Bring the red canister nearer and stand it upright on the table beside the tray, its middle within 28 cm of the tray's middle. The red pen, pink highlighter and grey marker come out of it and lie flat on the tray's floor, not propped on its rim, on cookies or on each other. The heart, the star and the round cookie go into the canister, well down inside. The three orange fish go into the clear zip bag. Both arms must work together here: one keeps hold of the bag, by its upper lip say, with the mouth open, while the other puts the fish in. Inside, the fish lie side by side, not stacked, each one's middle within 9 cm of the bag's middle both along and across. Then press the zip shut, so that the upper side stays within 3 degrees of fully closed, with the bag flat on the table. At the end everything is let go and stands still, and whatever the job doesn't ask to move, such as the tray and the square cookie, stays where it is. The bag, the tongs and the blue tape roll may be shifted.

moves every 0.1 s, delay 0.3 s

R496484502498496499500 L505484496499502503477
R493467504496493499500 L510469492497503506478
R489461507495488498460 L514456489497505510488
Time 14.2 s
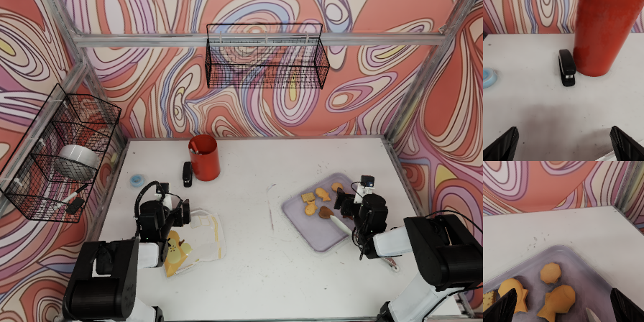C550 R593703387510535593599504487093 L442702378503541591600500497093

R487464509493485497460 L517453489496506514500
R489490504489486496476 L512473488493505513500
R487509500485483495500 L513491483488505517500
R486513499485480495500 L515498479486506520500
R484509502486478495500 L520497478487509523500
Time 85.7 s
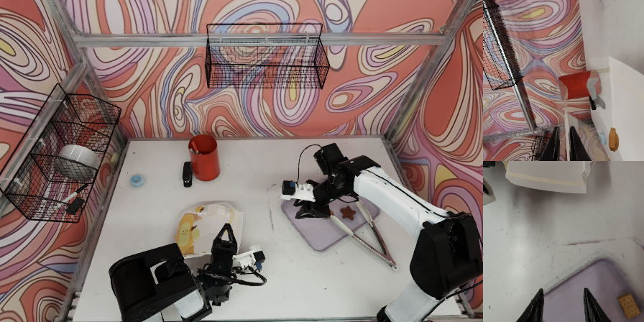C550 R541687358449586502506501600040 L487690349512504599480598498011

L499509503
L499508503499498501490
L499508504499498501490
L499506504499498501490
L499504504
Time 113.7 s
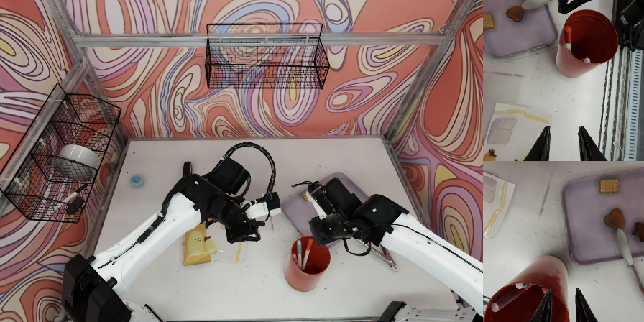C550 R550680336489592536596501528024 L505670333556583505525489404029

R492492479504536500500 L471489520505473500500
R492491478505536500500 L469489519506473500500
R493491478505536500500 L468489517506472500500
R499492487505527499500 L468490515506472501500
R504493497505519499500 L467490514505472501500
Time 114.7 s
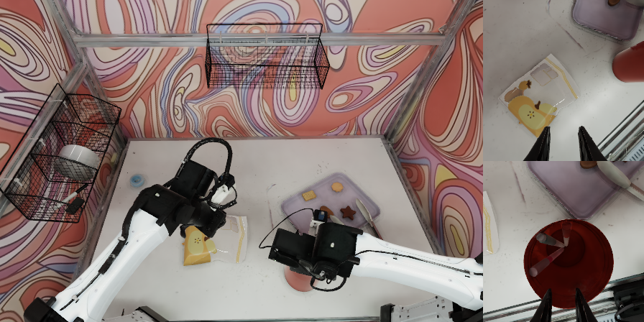C550 R542680318510593536596500473024 L481668342532587537580496440029

R501498504 L477492508505483501500
R501499502 L483492507505487500500
L486492506505489500500
L488492506506490499500
L487492506506490499500
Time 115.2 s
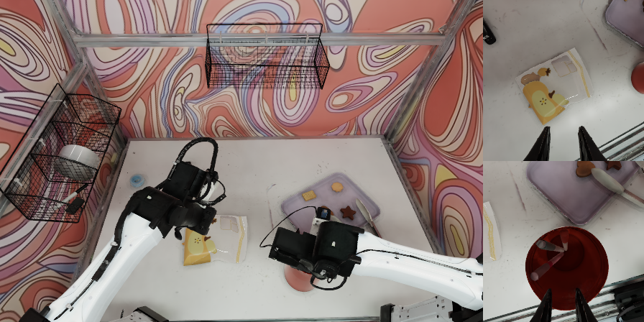C550 R543678320512591540596500470024 L474668343521588542591499458029

L487492506506490499500
L487491506506491500500
L488492506506491500500
L489492506506492500500
L492491505506494499500
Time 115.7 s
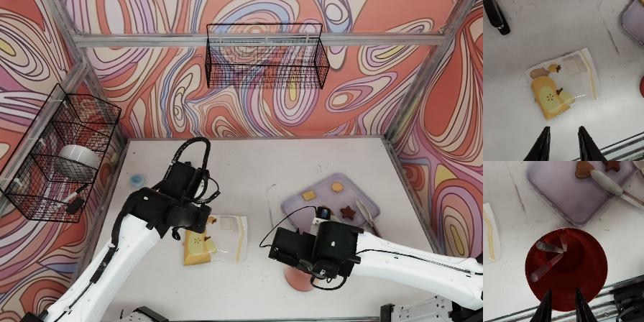C550 R543678320512591540596500470024 L470668344515589544595500467029

L494492505506496499500
L496492504506498499500
L497492505506498499500
L497492505505499499500
L498492505505499499500
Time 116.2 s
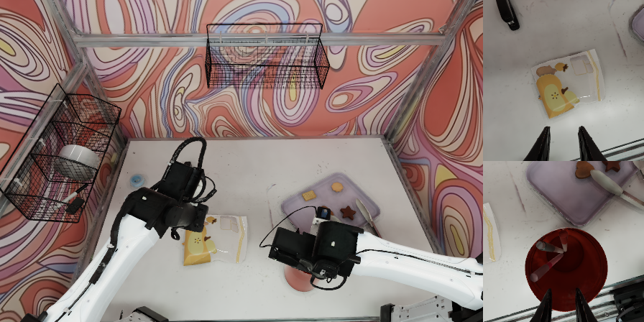C550 R543678320512591540596500470024 L468668344511589545596502473029

L499492504505499499500
L500494504505500499500
L501496504503500499500
L501499503
L501500503
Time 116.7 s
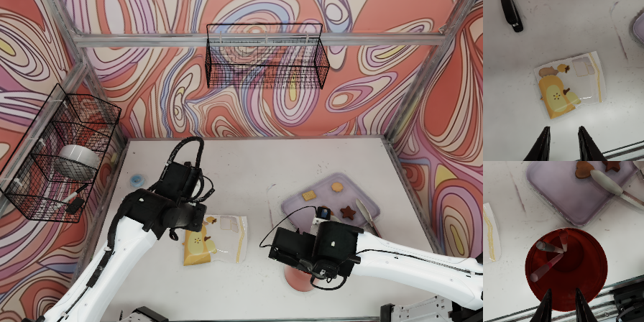C550 R543678320512591540596500470024 L467667344511587548597502474029

hold
hold
hold
hold
hold
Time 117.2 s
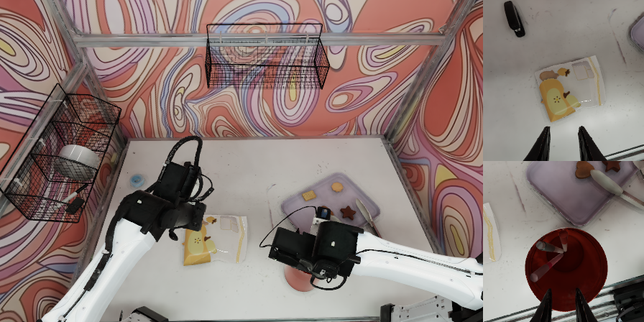C550 R543678320512591540596500470024 L467666345511586549597502475029

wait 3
R503512509504497500500
R508522519509495501500
R509522519509495500500
R508520524511495502500
R502519528513494503500
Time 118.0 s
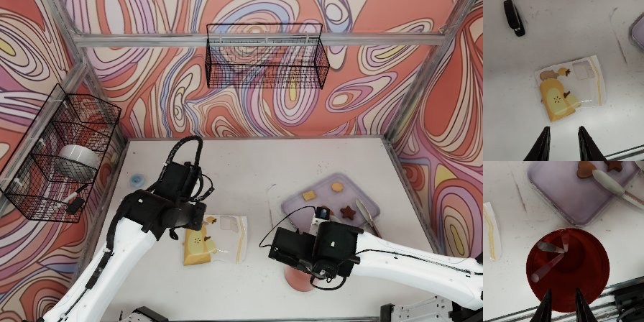C550 R544681321512591541596500473024 L467667345511586549597502475029

R504522527511495502500
R501519524509496502500
R497514522507498503500
R498514520506499502500
R499510514505499501500
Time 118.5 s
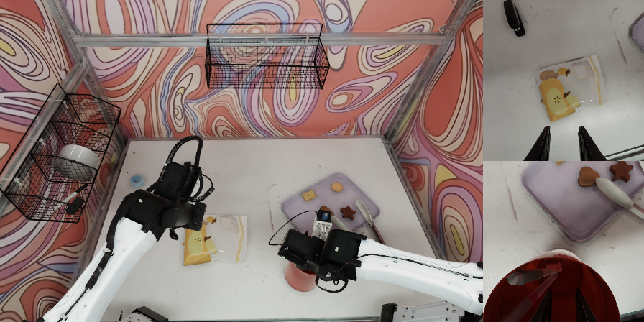C550 R548691328510587548598501478024 L467667345511586549597502475029

R500507509504499500500
R501504506503500500500
R502504505
R504504504
R504504503
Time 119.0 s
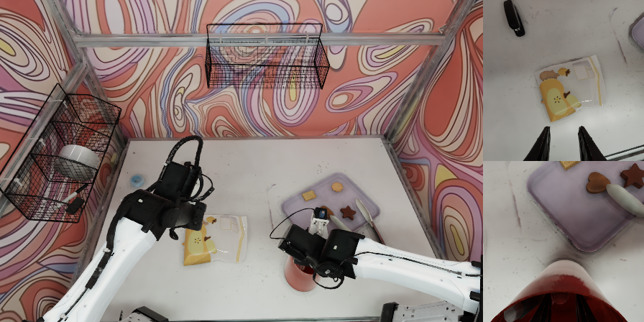C550 R546694332506586550598505480024 L467667345511586549597502474029

R504503502502501499476
R503502502502501499476
R502501502501500499490
R502501501501500499490
R502501500500500500490
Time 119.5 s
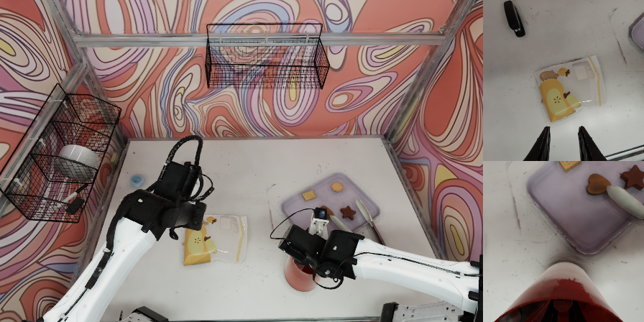C550 R547695333507585552598504479010 L467666345511586549597502474029

hold
R502501499
R501488497
R500476495
R499464494
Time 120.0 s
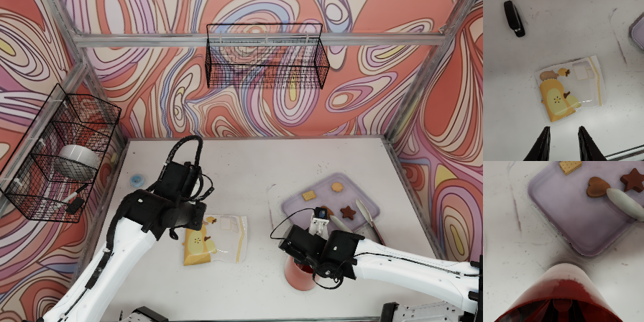C550 R547695333507585553598505479010 L467666345511586549597502474029

R496454494500499501490
R498443495501495503490
R499436494501490503490
R501430495501485503490
R501429495500482503490
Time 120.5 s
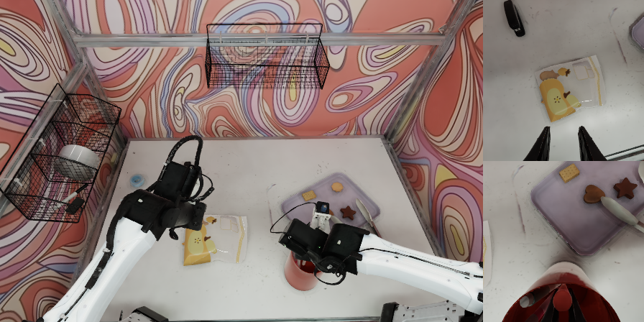C550 R547684333507585552598505479010 L467666345511586549597502474029

R501432494498480502490
R502435493498479502490
R500456491497483501490
R500479490496488499490
R499496489495492499490
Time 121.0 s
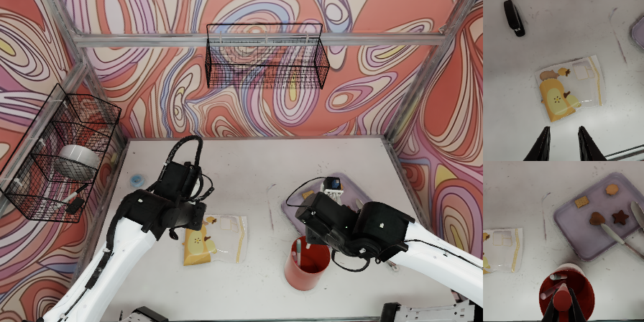C550 R547656335493582557599510497010 L467666345511586549597502474029

R497498491496495500490
R495496494498496502490
R495495495498497503490
R494494496499497503490
R495495498499498503490
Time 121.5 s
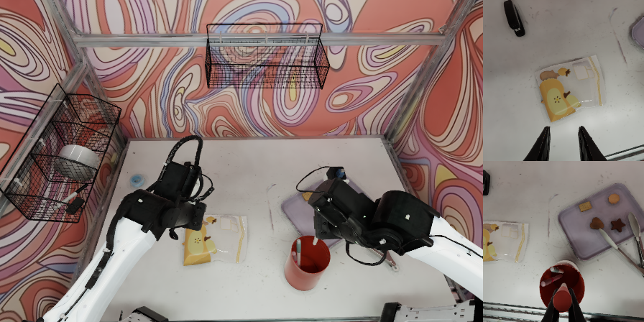C550 R548652333491584554600507505010 L467666345511586549597502474029

R497497499
hold
hold
hold
hold
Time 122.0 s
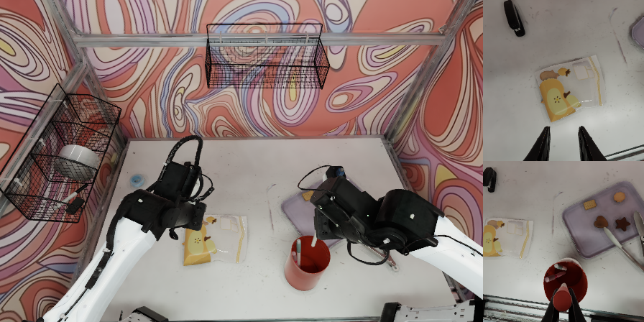C550 R547651332488584552599510507010 L467666345511586549597502474030

R501500514497497498508
R502502527494494496500
R504504539491490495500
R502507540488486494500
R499506529490485495500
R497513524489483495500
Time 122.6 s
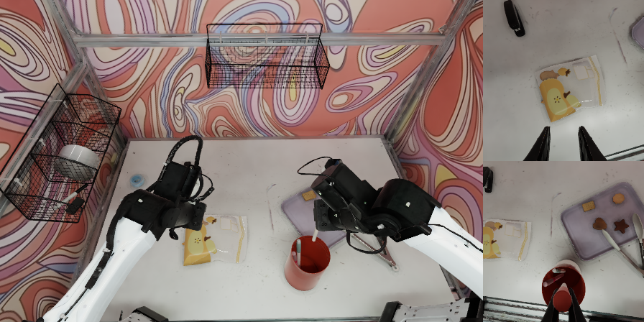C550 R548651340490587548599508507011 L467666345511586549597502474030

R499520522487483494500
R502521522487485495500
R501529518488486495500
R500536511488486495500
R500539509488487495500
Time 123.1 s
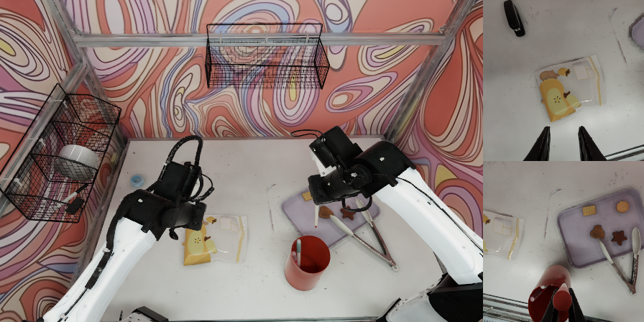C550 R549656355491594534598502521011 L467666345511586549597502474030

R501546509488489495500
R501551509488490495500
R500551508488490496500
R499535506492493498500
R499535506493493498500
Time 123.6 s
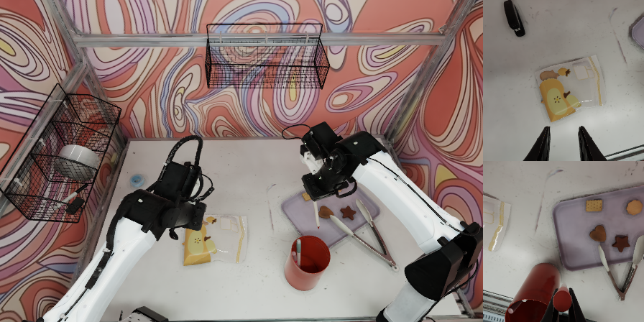C550 R551670359495598518594498534011 L467666345511586549597502474030

R500538506492493497500
R502546507490492496500
R502538505491494497500
R501538505492495497500
R499538506493495498500
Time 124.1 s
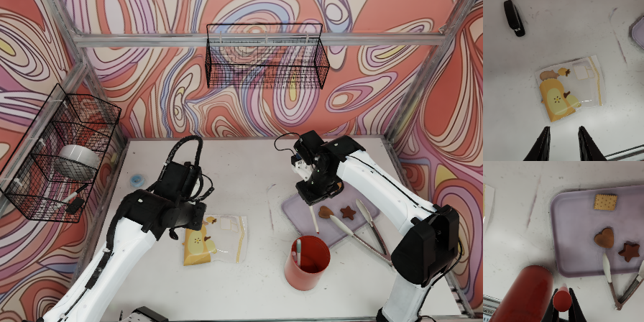C550 R550684363499600508590498543011 L467666345511586549597502474030

R499535505494496498500
R498538506495498499500
R497537507497499500500
R495538509
R495541510
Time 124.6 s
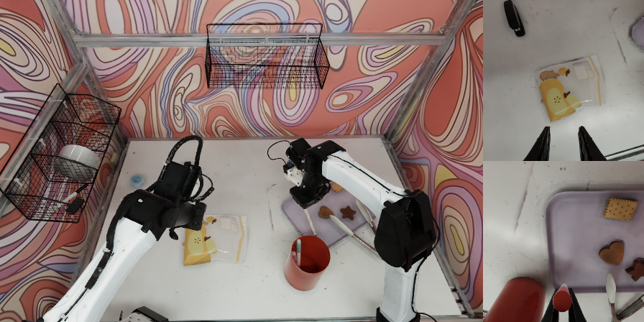C550 R549697367502600501588497548011 L467666345511586549597502474030

R497532506
R498531503497501500500
R500532501496501500500
R501528498496501499500
R502528496496501499500
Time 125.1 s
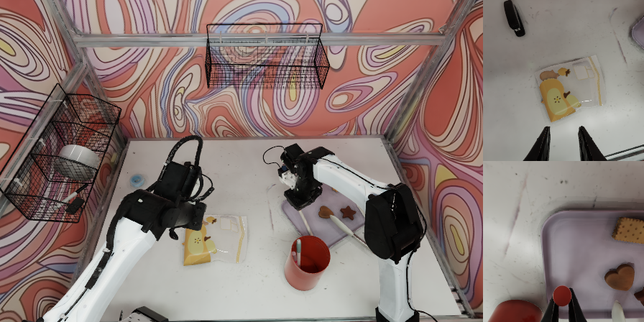C550 R547706372501600503587498549011 L467666345511586549597502474030

R503525495496501499500
R503524495496501499500
R503521495496501499500
R503521494496501499500
R504520493496501499500
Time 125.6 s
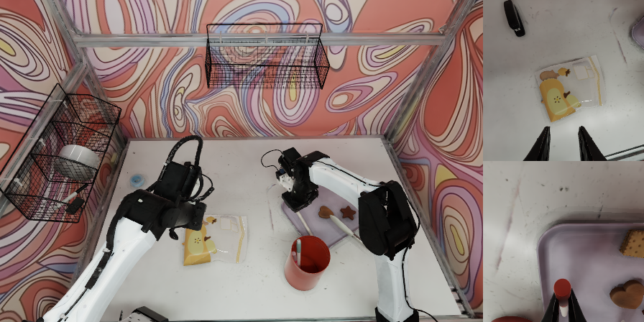C550 R546712373501600503587498549010 L467666345511586549597502474030

R504521493496501499500
R504522493495501499500
R504521493495501499500
R505518492495501499500
R505515491496501499500
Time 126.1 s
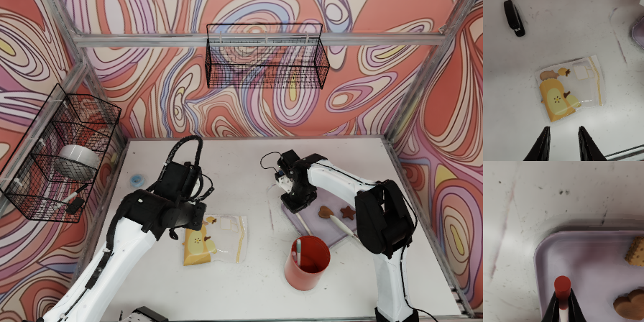C550 R545715374501600503587498549010 L467666345511586549597502474030

R505513491496501499500
R505512491496501499500
R504511492496501499500
R504511492496501499500
R504510493496501500500
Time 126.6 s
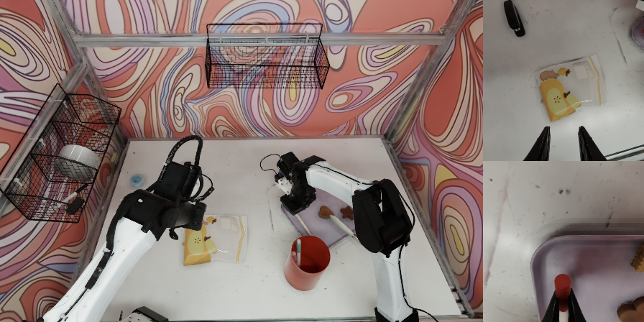C550 R545717374501600503587498549010 L467666345511586549597502474030

R503507495497501500500
R502504498
hold
hold
hold
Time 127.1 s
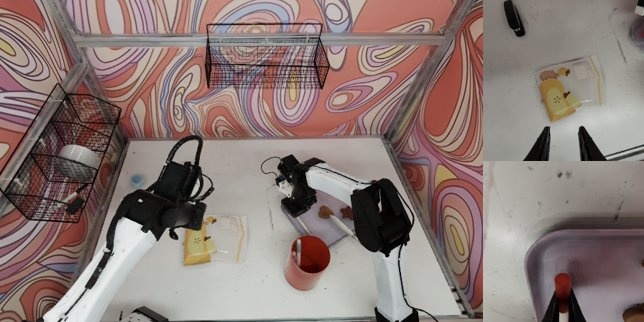C550 R547719372502600499587499548010 L467666345511586549597502474030

hold
R499499500500500500514
R500499500500500500507
hold
hold
hold
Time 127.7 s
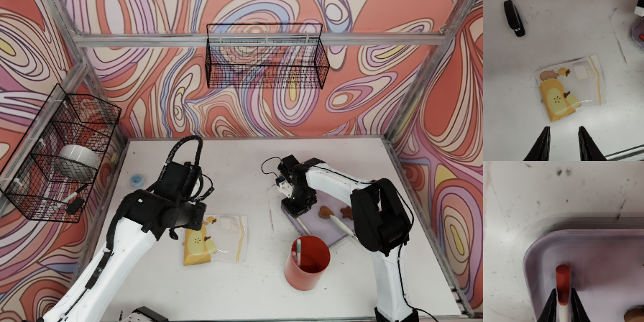C550 R547720372502600499587499548020 L467666345511586549597502474030

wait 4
R500482500
R500466500
R499450497502500501500
R499439494504499502500
R500432480507499504500
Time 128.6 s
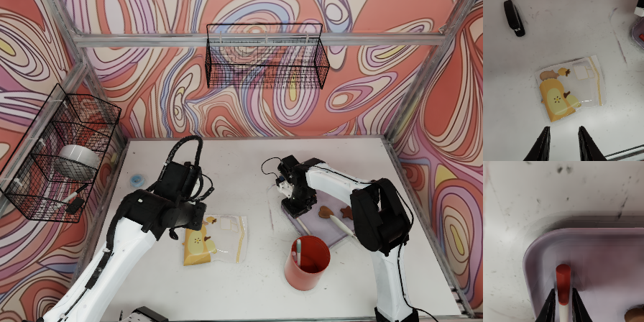C550 R547718372502600498587499548017 L467666345511586549597502474030

R499429470510499506500
R499432461513499508500
R498438456513499508500
R497448453512499508506
R498455452512500508506
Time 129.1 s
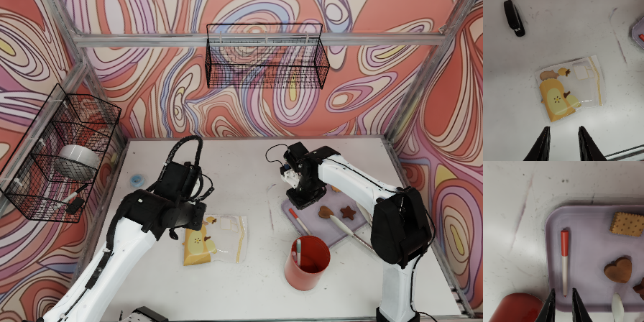C550 R547695366497600508587499549017 L467666345511586549597502474030

R499471451511500506500
R500482454510501505500
R501490460509502504500
R501494464509502505500
R500494468510503505500
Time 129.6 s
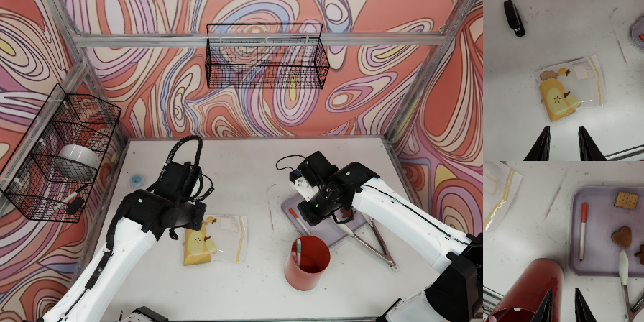C550 R547680345487597520586501552023 L467666345511586549597502474030

R500493472509503505500
R499493481509503505500
R500494486508503504500
R500496489507503503500
R499495490507503503500
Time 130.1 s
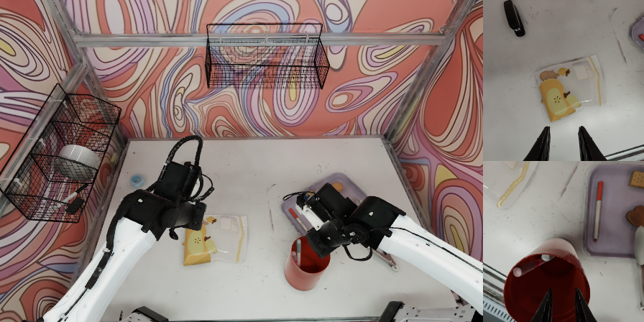C550 R548679329483595526585501553023 L467666345511586549597502474030

R499495492506503503500
R500496494506503503500
R500496495505502503500
R500496495505502502500
R500496495505502502500
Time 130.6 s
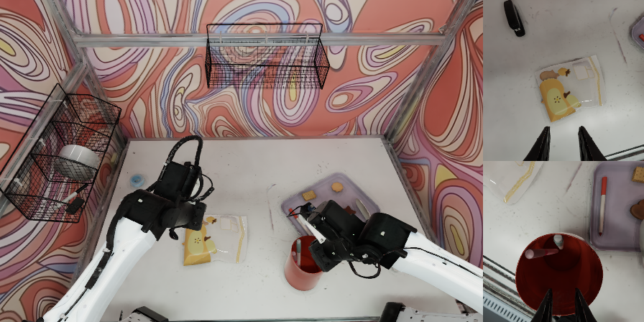C550 R548679323481594530586501552023 L467666345511586549597502474030

R500497496505502502500
R502497498504502502500
R501496501504502501500
R501496502504501501500
R500497502504501501500
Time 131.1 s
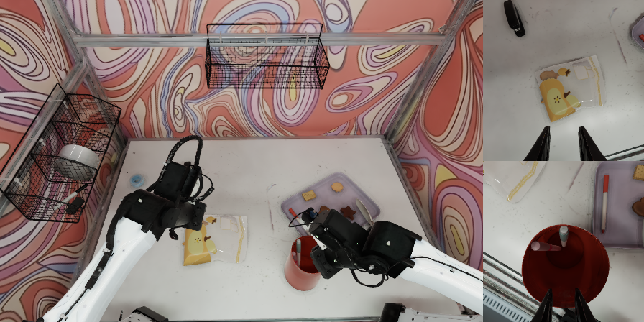C550 R548679320480593532586501551023 L467666345511586549597502474030

R500497502504501501500
R500497502504501501500
R500497502503500501500
R499498503
R499499502
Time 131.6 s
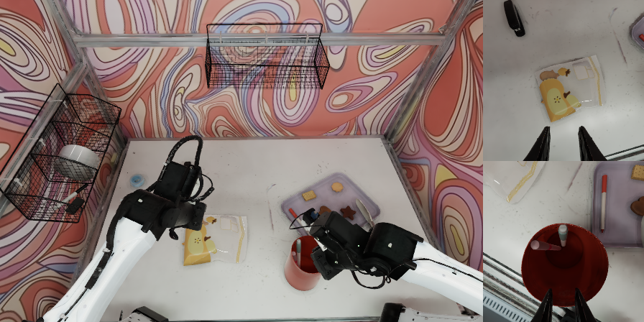C550 R548678320480592533586500551023 L467666345511586549597502474030

R499499502
hold
hold
hold
hold
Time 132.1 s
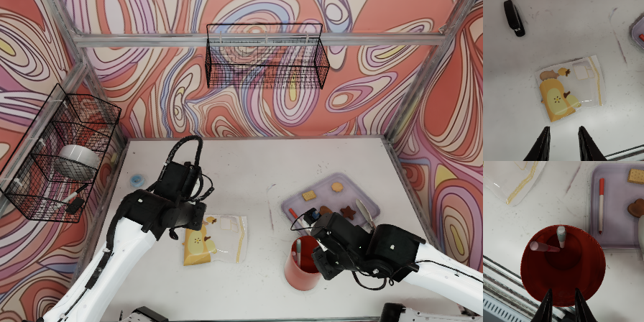C550 R549678321480592535586500550023 L467666345511586549597502474030

R493510509503499504500
R487520519507498507500
R486521520507498507500
R482519523507498508500
R477516526508497510500
R479518523506497508500
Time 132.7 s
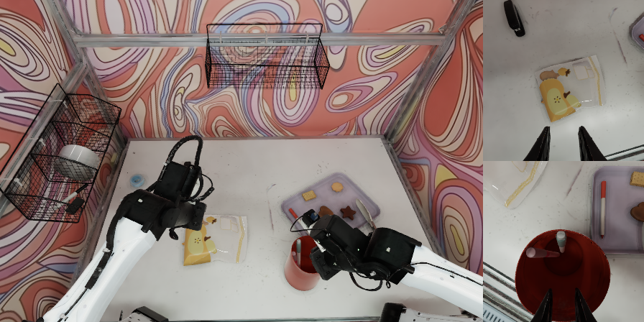C550 R548685323478590537586500551023 L467666345511586549597502474030

R481518519503497506500
R482514516502498505500
R484514514501498505500
R488510509501499504500
R492505505500499503500
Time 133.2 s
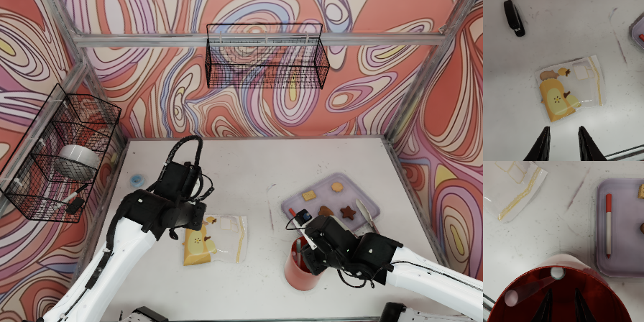C550 R543692331472586543585502552023 L467666345511586549597502474030

R494500503
R496501501
R497502501
R497502500
R498502500499499501477
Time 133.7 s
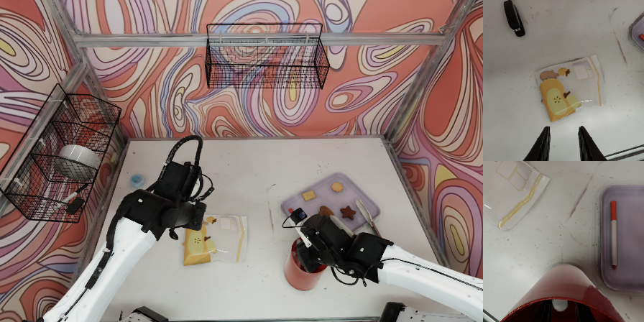C550 R541694333470585544585503553023 L467666345511586549597502474030

R498501500499499500477
R499501500500500500488
R500501500500500500488
R500501500500500500488
hold
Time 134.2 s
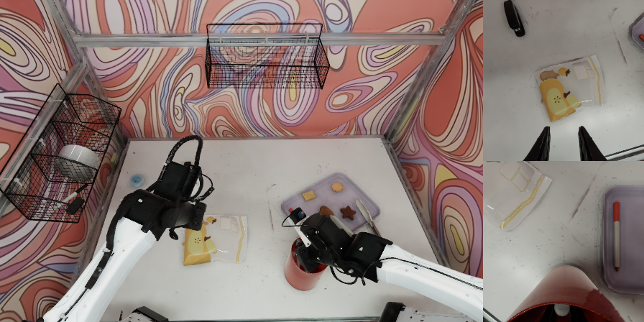C550 R540694333469585543584504553012 L467666345511586549597502474030

hold
R502488498
R503476497
R503464495
R503454495
R504444495
R506439494499501499490
R506435494499502498490
R507437493498502497490
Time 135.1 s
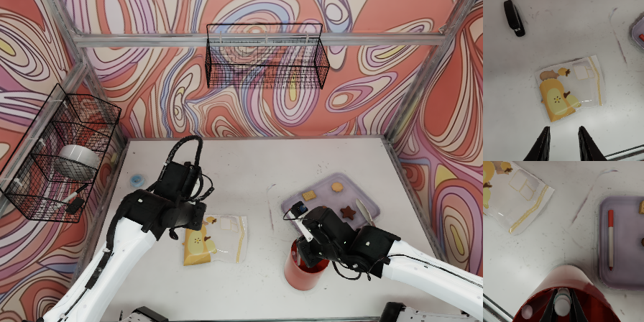C550 R539683333467584544584505553012 L467666345511586549597502474030

R509443493496502495490
R510445492496502494490
R511465491496502494490
R513485490497502494490
R514502489496502494490
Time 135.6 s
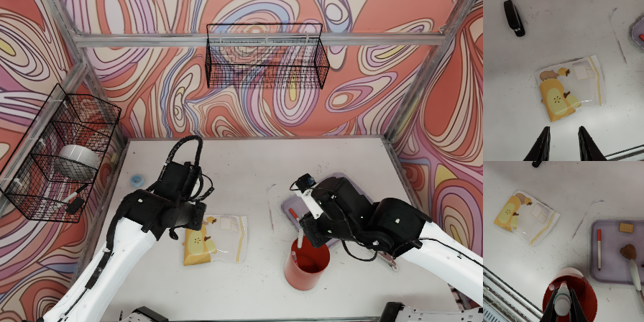C550 R537654335465582546585507553012 L467666345511586549597502474030

R510503492497501495490
R507499495499501497490
R505498496
R503496498
R502496499
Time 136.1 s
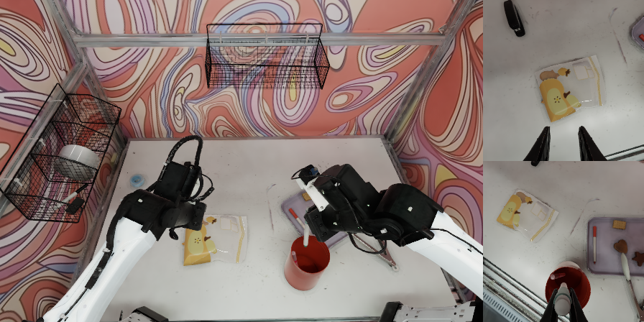C550 R540652333469585543585505552012 L467666345511586549597502474030

R501496500
R500498500
hold
hold
hold
